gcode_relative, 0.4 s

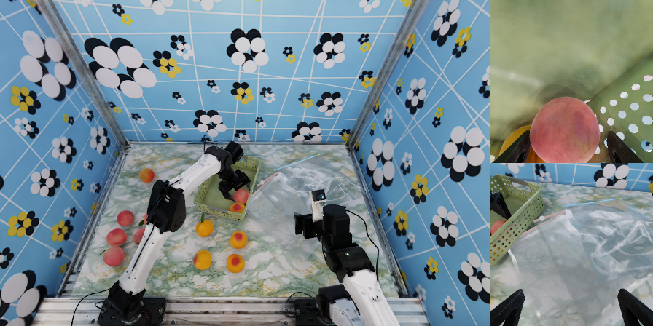R 261 -262 176, 81 13 -58, 16 -99 0, 92. L 415 -27 57, -7 -37 -93, 52 -80 29, 75. Camera -118 -50 904, 63 1 -77, 1 -100 0

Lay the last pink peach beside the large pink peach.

T1 G91 G1 X0.0 Y0.0 Z0.0 A0.0 B0.0 C0.0 S92.0
T2 G91 G1 X-0.3 Y-0.2 Z-1.4 A0.2 B0.2 C0.2 S60.2
